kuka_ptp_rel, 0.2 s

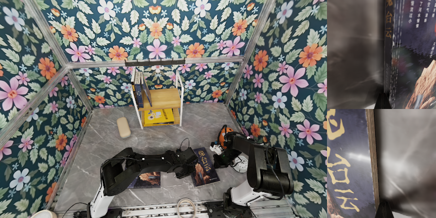R joints -14 89 42 -51 -17 -24, 202 -307 13, -6 32 -95, 14 -94 -32, 0. L joints -66 121 80 -23 6 -77, 181 -147 13, 8 -43 -90, 13 -89 43, 0. Camera -99 0 821, 70 -3 -71, -6 -100 -2

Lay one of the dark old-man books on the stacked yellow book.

R: PTP_REL {A1 -0.01, A2 -0.06, A3 -0.08, A4 0.08, A5 0.00, A6 -0.01}
L: PTP_REL {A1 -0.10, A2 0.73, A3 1.36, A4 0.14, A5 0.19, A6 -0.16}
